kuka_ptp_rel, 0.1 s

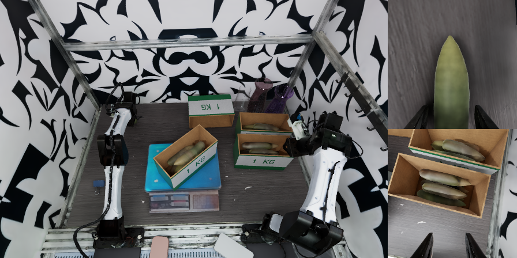R joints -28 73 84 -77 -18 -34, 267 -385 271, 48 8 -87, 17 -99 0, 36. L joints 0 156 143 -52 -19 -78, 608 358 27, 38 32 -87, 92 -19 34, 52. Camera -117 -9 959, 57 -1 -82, -3 -100 -1

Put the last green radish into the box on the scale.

R: GRIP(36.1)
L: PTP_REL {A1 -0.01, A2 -0.34, A3 -0.49, A4 0.21, A5 0.01, A6 0.05}
L: GRIP(47.6)
